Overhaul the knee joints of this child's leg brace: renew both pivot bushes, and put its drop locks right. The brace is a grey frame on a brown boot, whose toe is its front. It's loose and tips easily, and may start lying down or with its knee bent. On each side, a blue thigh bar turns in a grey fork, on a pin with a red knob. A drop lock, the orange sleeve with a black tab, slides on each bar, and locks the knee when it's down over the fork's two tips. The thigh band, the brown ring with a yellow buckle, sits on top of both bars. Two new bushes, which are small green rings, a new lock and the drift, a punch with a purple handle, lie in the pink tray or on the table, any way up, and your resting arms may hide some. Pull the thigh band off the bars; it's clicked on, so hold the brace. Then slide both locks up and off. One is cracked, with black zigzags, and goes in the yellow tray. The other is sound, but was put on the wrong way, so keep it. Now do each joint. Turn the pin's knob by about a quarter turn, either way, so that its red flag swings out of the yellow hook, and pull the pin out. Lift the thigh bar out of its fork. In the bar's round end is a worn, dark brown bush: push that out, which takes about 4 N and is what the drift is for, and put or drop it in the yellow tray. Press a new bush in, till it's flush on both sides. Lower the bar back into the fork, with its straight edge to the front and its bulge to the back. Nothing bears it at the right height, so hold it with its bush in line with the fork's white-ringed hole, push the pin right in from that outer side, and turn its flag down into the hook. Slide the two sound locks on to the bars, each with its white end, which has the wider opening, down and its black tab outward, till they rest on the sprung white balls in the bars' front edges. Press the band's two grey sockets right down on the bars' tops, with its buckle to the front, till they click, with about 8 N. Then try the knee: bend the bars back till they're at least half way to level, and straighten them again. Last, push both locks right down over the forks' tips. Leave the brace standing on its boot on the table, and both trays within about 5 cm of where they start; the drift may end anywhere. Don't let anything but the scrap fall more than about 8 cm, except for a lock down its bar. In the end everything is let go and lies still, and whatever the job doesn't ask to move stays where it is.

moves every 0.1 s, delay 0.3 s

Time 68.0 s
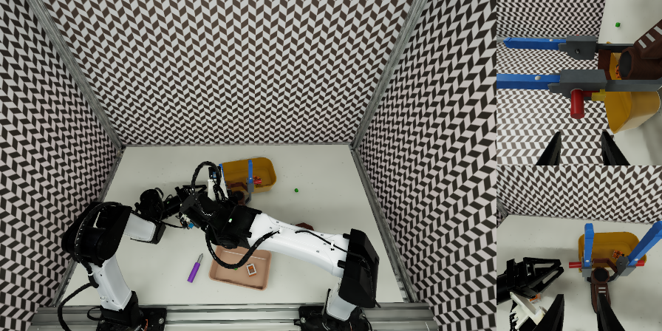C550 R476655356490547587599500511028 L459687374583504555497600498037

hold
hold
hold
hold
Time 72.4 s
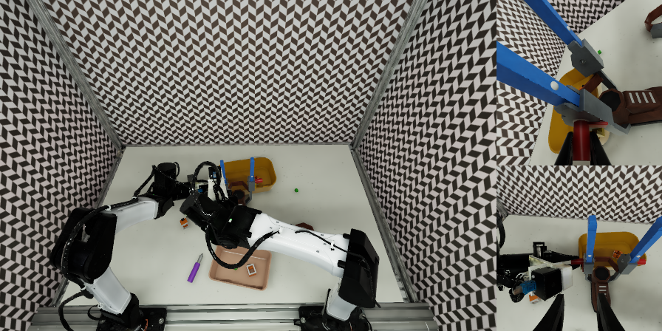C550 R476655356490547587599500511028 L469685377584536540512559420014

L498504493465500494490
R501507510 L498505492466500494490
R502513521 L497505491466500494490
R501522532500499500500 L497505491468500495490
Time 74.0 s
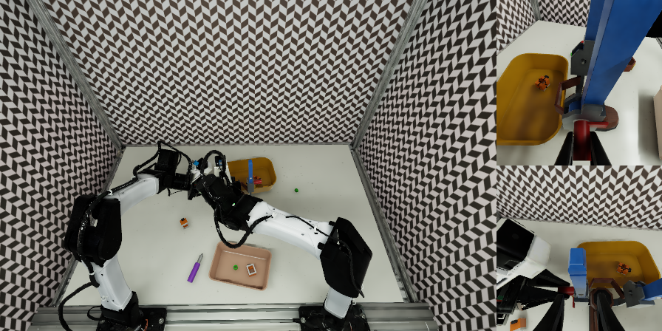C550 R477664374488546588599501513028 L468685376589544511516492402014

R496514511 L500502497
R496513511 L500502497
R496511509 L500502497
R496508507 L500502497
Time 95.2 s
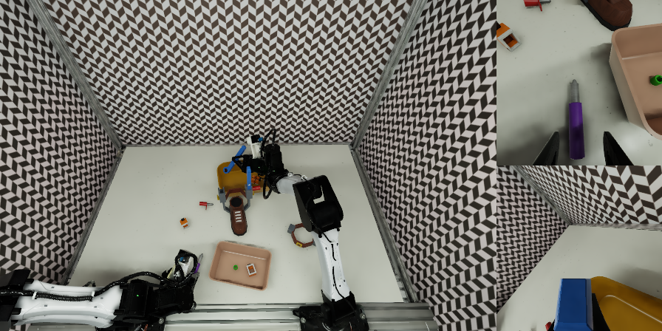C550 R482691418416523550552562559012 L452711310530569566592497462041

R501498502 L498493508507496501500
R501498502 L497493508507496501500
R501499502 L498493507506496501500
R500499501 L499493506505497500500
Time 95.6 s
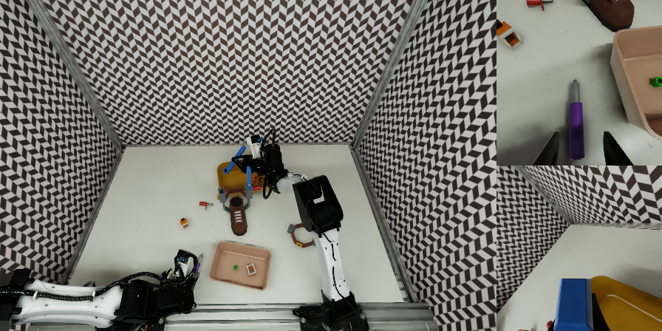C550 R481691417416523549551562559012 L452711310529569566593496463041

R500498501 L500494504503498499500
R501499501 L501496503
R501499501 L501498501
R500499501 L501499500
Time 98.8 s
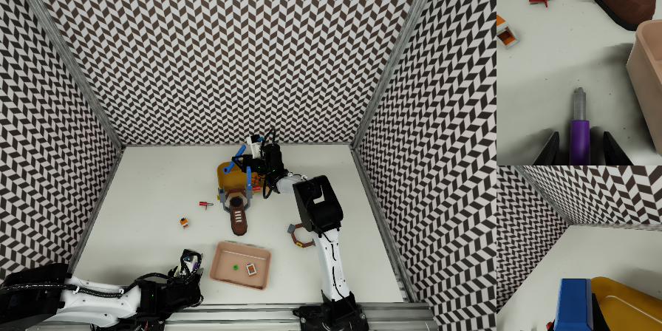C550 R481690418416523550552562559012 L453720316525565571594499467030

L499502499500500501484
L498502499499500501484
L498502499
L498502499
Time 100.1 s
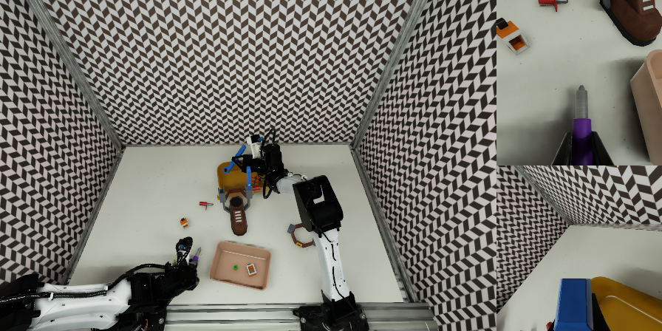C550 R481690418416523550552562559012 L451714321525570566596490474017

L524479525490507483490
L522477530490507482490
L517475533493503483490
L518472536493503482490
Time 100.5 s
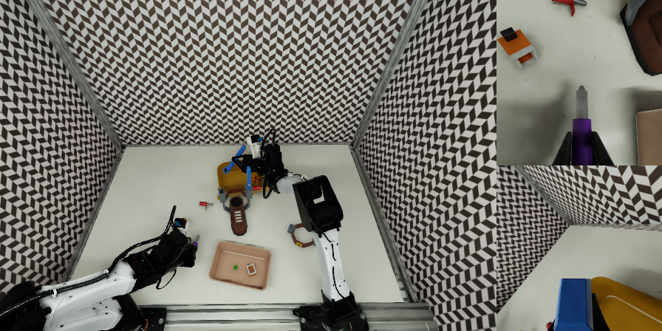C550 R481690418416523550552562559012 L451712331531578554595473484018

L518473536492504482490
L514475537492503484490
L513474539492502483490
L513474537491502483490
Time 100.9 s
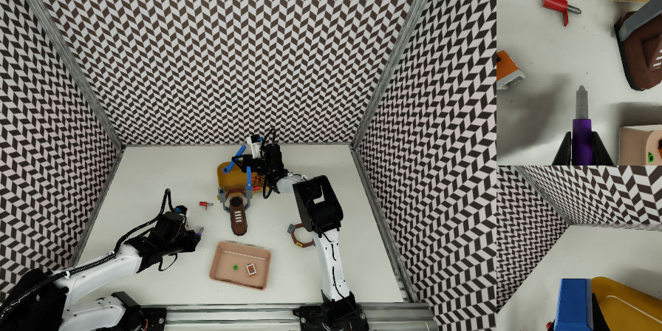C550 R481690418416523550552562559012 L452709341541580545591459490018

L511476535492502484490
L511475537491501484490
L511475537490501483490
L510476534490501484490
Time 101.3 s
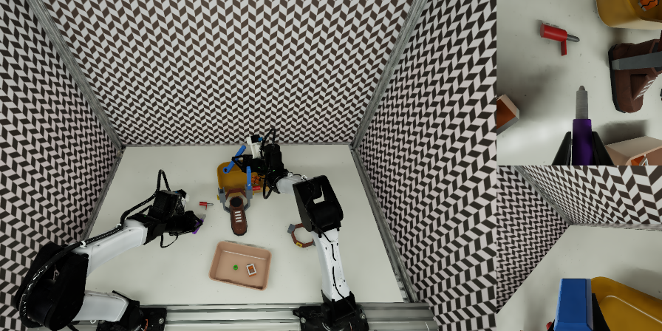C550 R481690418416523550552562559012 L453706351549579537585448498018

L509476536489500483490
L509476535487499482490
L509478530489499484490
L510478531487499483490
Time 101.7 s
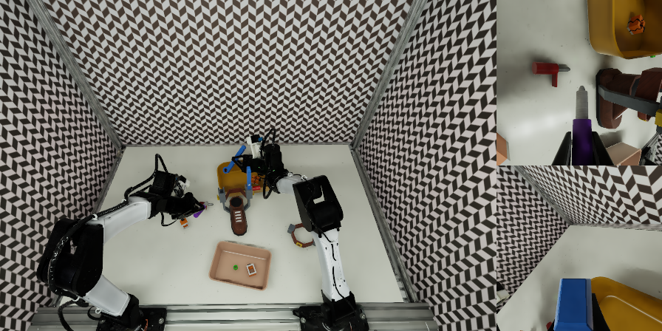C550 R481690418416523550552562559012 L454701366559575529577437507018

L511476531485499481490
L510478527487499484490
L510478526486498483490
L513477524483498481490
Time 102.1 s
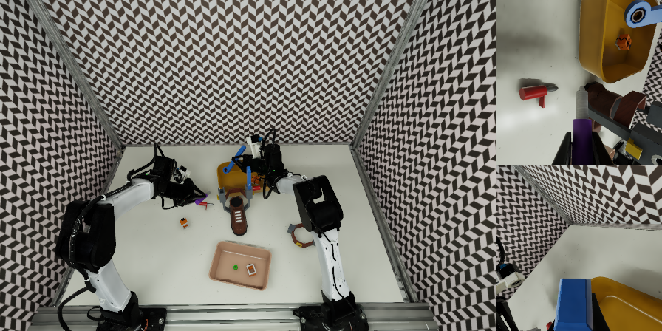C550 R481690418416523550552562559012 L455698377568570522568429517018

L517475529481497478490
L517477526481497479490
L514480514483498482490
L515481509486499484490
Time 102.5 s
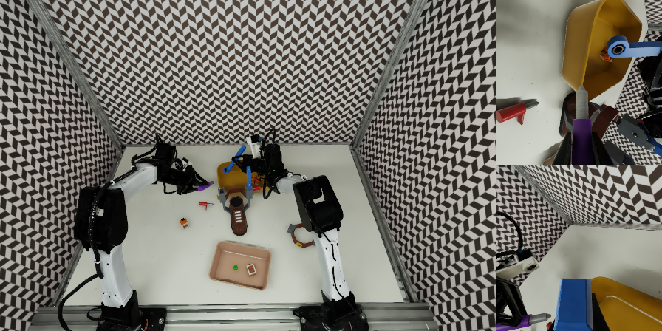C550 R481690418416523550552562559012 L456695386575564516559424527018

L515482507488499486490
L515483509490499487490
L514485507492500489490
L512487506494500491490
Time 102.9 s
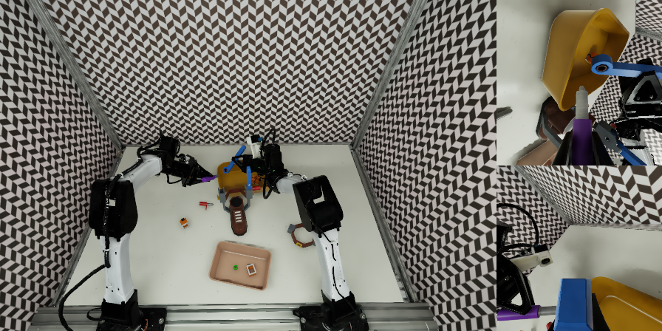C550 R481690418416523550552562559012 L460693395584553510545421542018

L511489505496501492490
L512490505498501493490
L512491506499501494490
L512491506499501494490
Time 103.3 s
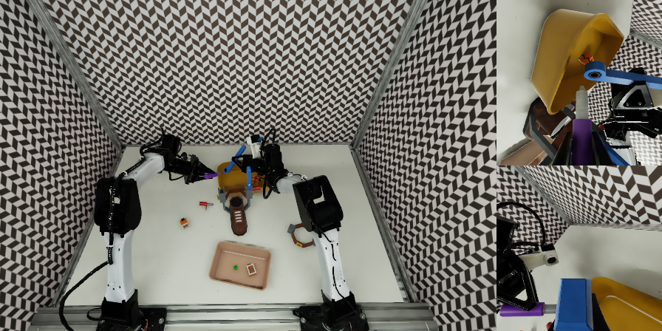C550 R481690418416523550552562559012 L462692398587549508539422549018

L510489506501502494490
L508487505501502494490
L507486504502502495490
L507486503502502495490
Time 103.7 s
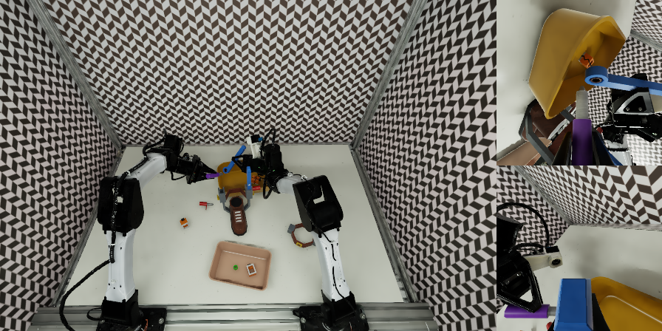C550 R481690418416523550552562559012 L464694399588548507538423552018

L507487502501502495490
L506488501501502495490
L505489501501501496490
L504493499500501497490
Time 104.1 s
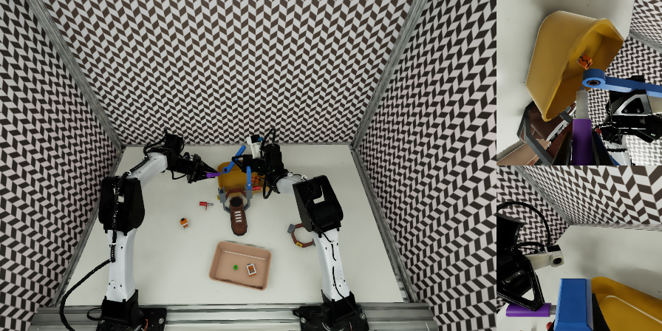C550 R481690418416523550552562559012 L464693399588547507537423552018

L502496500
L501497500
L500498501
hold
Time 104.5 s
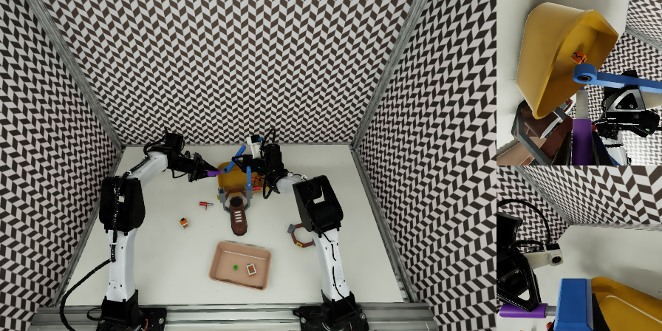C550 R481690418416523550552562559012 L465691400590544506535422551018

hold
L498501503
L497502505
L497503506500501500490
L496506504
L497507500
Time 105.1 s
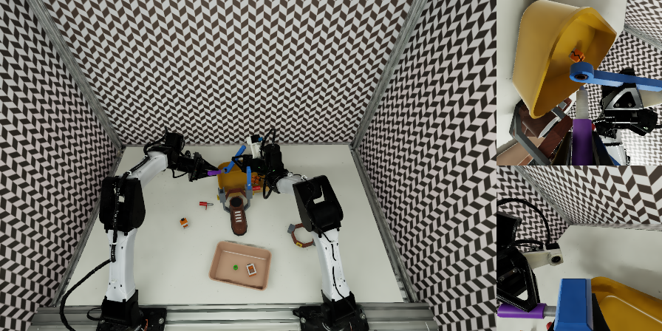C550 R481690418416523550552562559012 L466690400590543506534421550018

L497507497
L497504498
L497504499
L497504499
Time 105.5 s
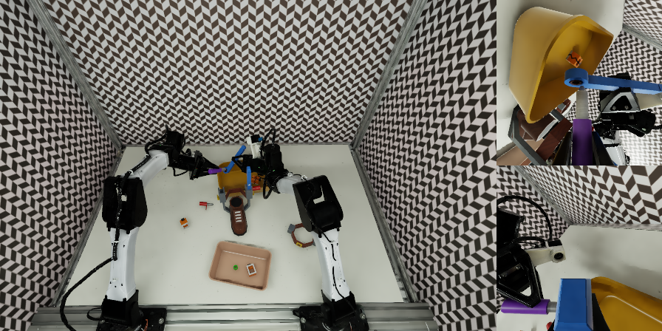C550 R481690418416523550552562559012 L466691402590543506534420550018

L497504499
L497503499
L497501500
L498500500
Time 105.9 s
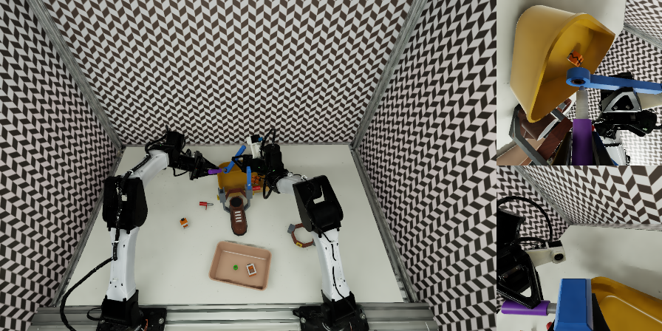C550 R481690418416523550552562559012 L466691401590543505535421550018

hold
hold
hold
L502501500500501500490
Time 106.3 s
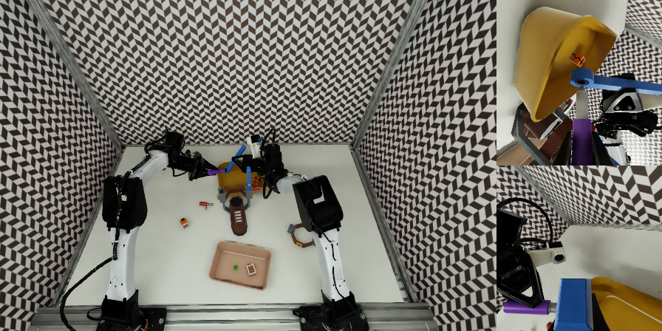C550 R481690418416523550552562559012 L465691401590543505535421550018

L504502500500502500490
L505502500
L505503500
L504502499
L503500499
L503499499
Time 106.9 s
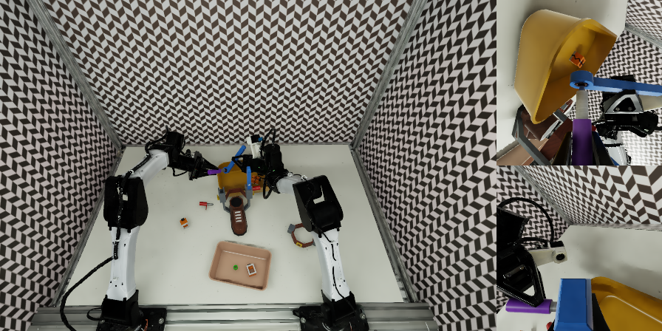C550 R481690418416523550552562559012 L465692402590543504535421550018

L503499500
L503499500
L503500499
L502501499
L502501499
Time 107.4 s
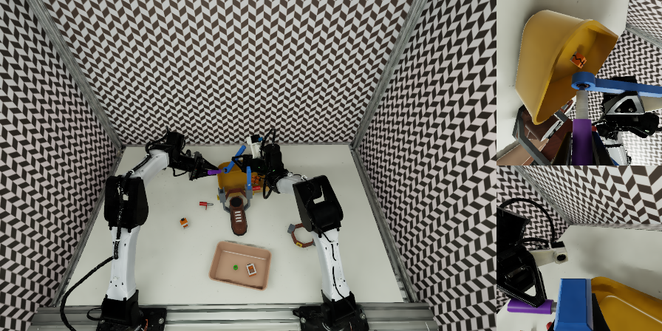C550 R481690418416523550552562559012 L465692402590543504535421550018

L502502500
L501502501
L502503502
L502503503
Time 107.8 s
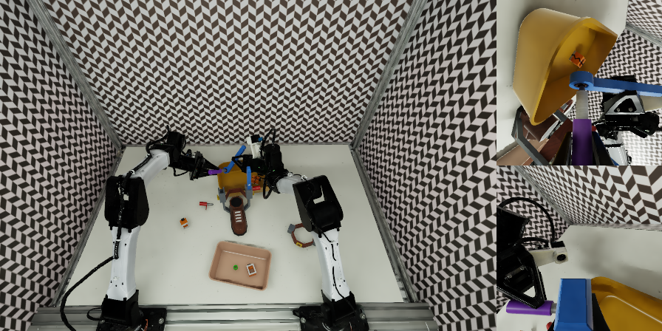C550 R481690418416523550552562559012 L466692402590543504536421550018

L503504504
R500499500 L504505505
R499499499 L505505505
L506505505
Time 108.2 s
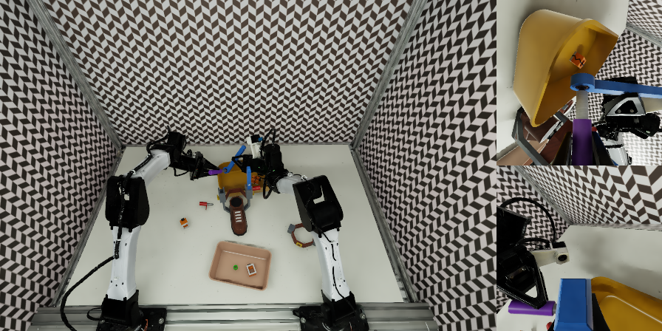C550 R481690418416523550552562559012 L466693402590543504536421550018

R498498498 L506505505
R498498497 L507506505
R497498496 L506506504
R497498495 L506506503
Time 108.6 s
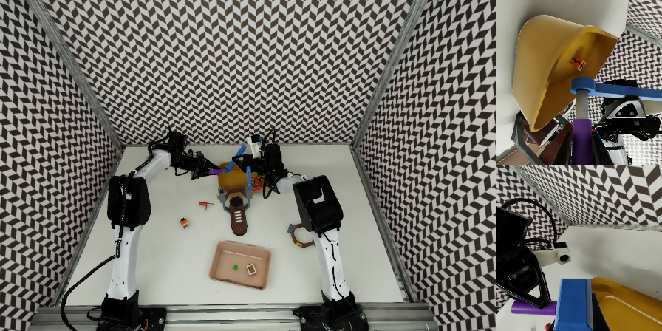C550 R482690418417523551553562558012 L467694403590543504535421550018

R496498495 L505505502
R496498495 L505505502
R497497495 L504505502
R497497495 L504505502
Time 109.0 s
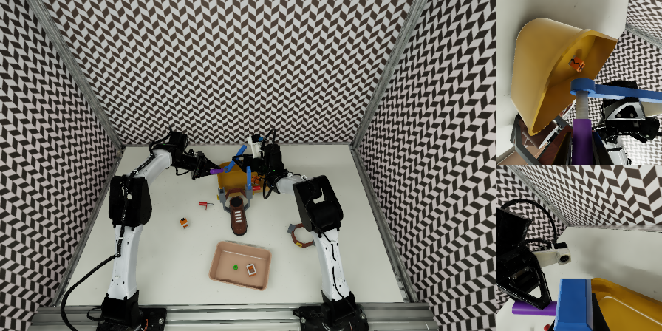C550 R482690419418523552553562558012 L467694404591542504535421550018

R497498495 L504504502
R497498497 L503503501
R500498500
R501499502 L499497500
R501498502 L499496500
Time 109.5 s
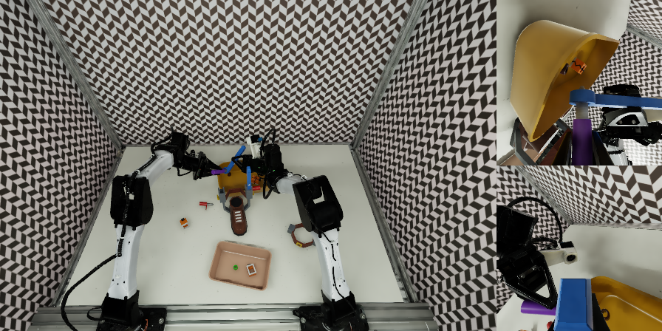C550 R481690417416523549551562559012 L468696404590543503535421550018

R502498502 L499497500
R502498502 L499496500
R502498502 L499496500
R502499502 L499496500
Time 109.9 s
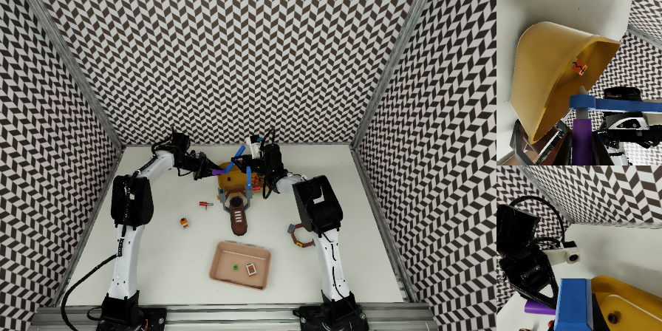C550 R481690417415523548551563559012 L469696405590543503536421550018

R502498502 L499496500
R502499502 L499496500
R502498501 L500496499
R502498501 L500496499
R502498501 L500496499
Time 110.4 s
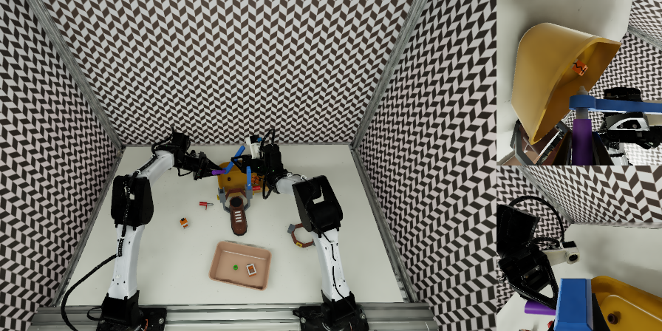C550 R481690417416523549551563559012 L468696405590543504536421550018

R502498501 L500496499
R502498501 L500496499
R502499501 L500497499
R502498501 L500497499
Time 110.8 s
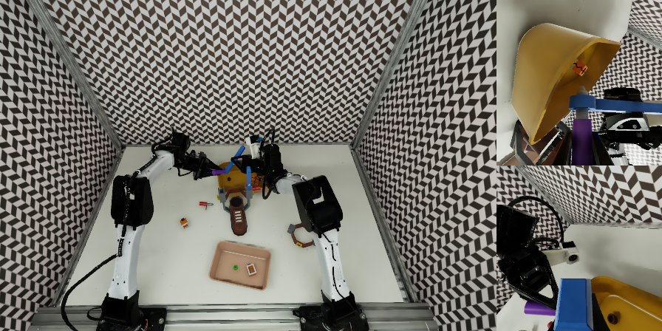C550 R481690417416523549551562559012 L468696405590543504536421550018

R501499501 L500497499
R501499501 L493491493
R501499501 L487486488
L482483481502499501490
L480482478502498503490
L483487476504497508490
L484493479507496513490
L481502478510494520490
L479507478512493524490
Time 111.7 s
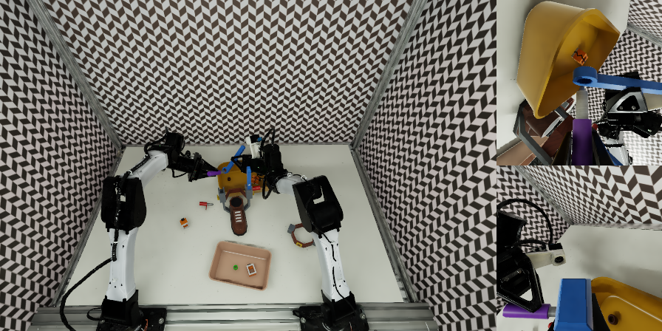C550 R481690417416523550552562559012 L465690398590544504536422550018

L478510476513492526490
L476512476514492527490
R505496501 L473515475515491528490
R510490502499500498490 L471517476515491528490
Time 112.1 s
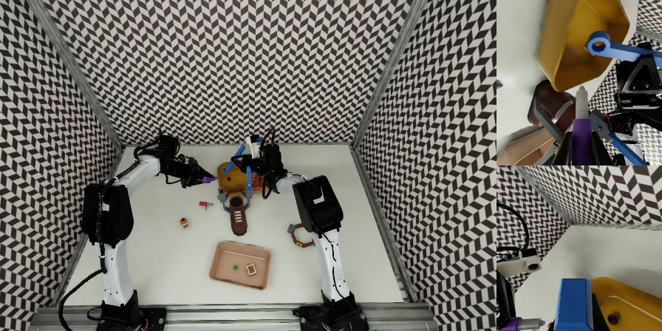C550 R481690417416523550552562559012 L461687387581557510546425548018

R509490501 L476515489512492522490
R522488500496499497490 L476515490512492521490
R533489499494498496490 L475517487512491522490
R530493498493498496490 L477518486509492520490
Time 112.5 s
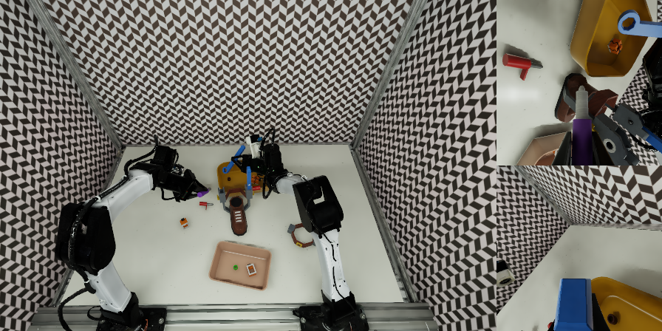C550 R481690417416523550552562559012 L457688375567571519559432543018

R534497491491497495490 L478513487510492519490
R533501483489496494490 L478512491511491518490
R537504477487495494490 L476517484510490520490
R540508471486495494490 L477516484509490520490
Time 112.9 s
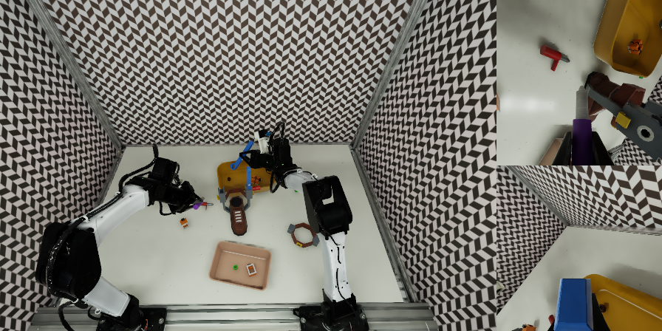C550 R491685419418527551555562556012 L453691365552581528570441540018

R539514465485495495490 L476514487510490519490
R536519460483494495490 L475514488511489519490
R523518466485494496490 L478512495509490516490
R519518463486494497490 L479512495509490516490
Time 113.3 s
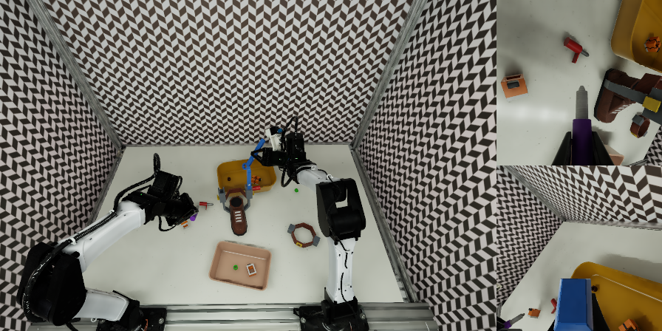C550 R503681415419534549558562553012 L450694355538585535578450538018

R519519458486494498490 L478512494509489517490
R522521451484494498490 L476516487509489518490
R518516461487495499490 L478512493508489515490
R514516459487495500490 L477511494509489516490
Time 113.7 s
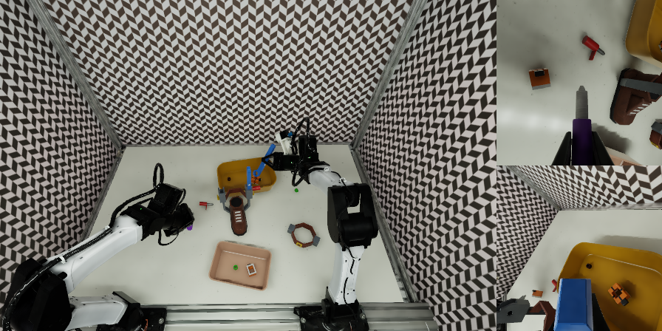C550 R512683407420542544560563549012 L447696349526587542583458537018

R510519453486494501490 L477512493509488518490
R510522445484494501490 L476515487510489520490
R508518456486495502490 L476512493509489516490
R502517456487496502490 L474511495509488517490
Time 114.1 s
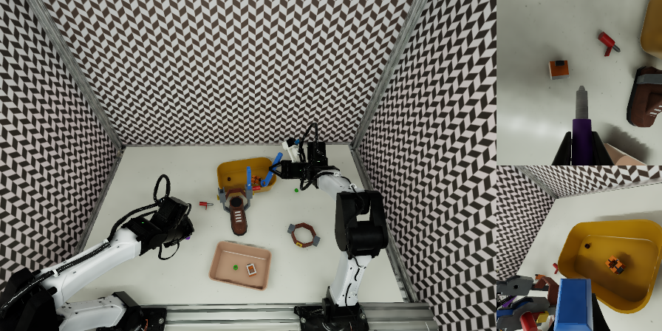C550 R518686398421547540561565545012 L445699342515587547586465538018

R497519453487495502490 L475511495510488518490
R495523445485495502490 L475513490511488521490
R494518456487495503490 L476512493509489518490
R490518457487496503490 L473513495510488520490
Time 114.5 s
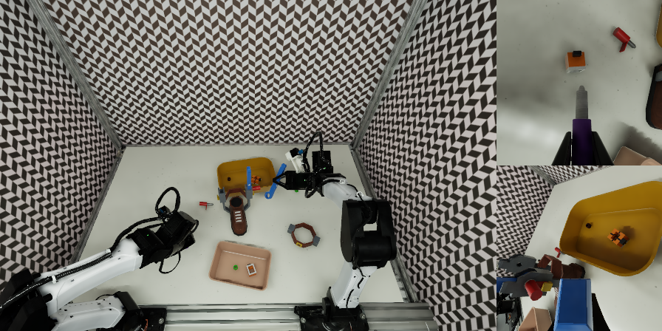C550 R521689386421551535562567541012 L443702337503585552588473539018

R487520455486496504490 L472515494511487523490
R485521455486496504490 L473516493511488523490
R482519459487497504490 L473518494512489524490
R481518463489497504490 L473517497514488523490
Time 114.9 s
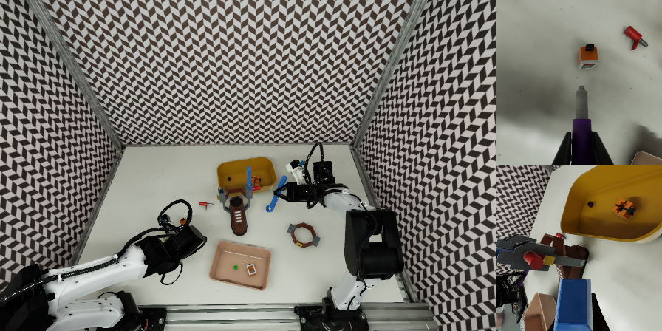C550 R522693377421553531562569538012 L442704333494583556589479541018

R485514472490498503490 L475521500513490520490
R491510483492499502490 L477523502511492516490
R496506492493500502490 L479519506510494512490
R498507493494500502490 L485516508510496509490
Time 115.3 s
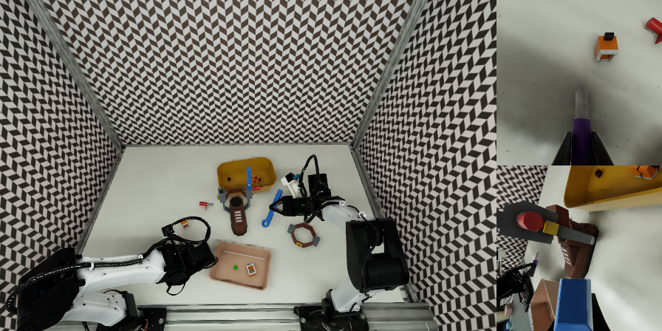C550 R516698363420555524559573534012 L441712328475577559589494545018

R498507491493500501490 L487509508509497508490
R498508491493499501490 L487504508508498508490
R498507491493499501490 L487502505506499507490
R498507492494499501490 L486502504505499508490
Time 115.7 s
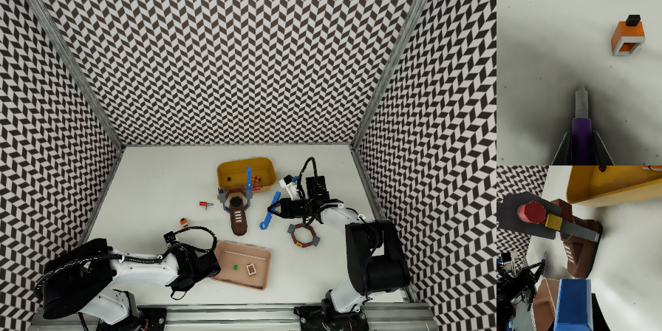C550 R515698362419554524559573534012 L438719328468574560587497549018

R498506492495499501490 L485502503505499509490
R499505494496499501490 L485502503504499509490
R499503496497499501490 L486502502503499508520
R499502498 L488501501502499506520
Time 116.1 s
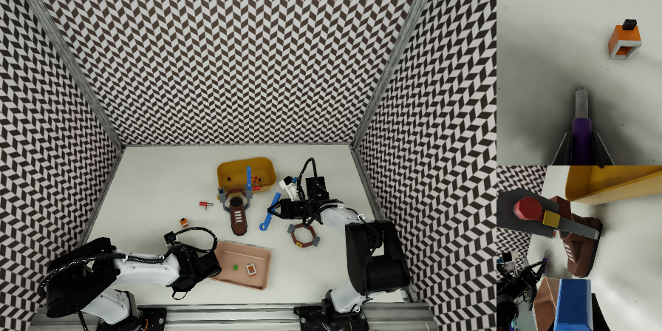C550 R515699361419554522559574532012 L439719329469572562587495550018

L492501500501499504516
L497497502
L499496503
L500497502
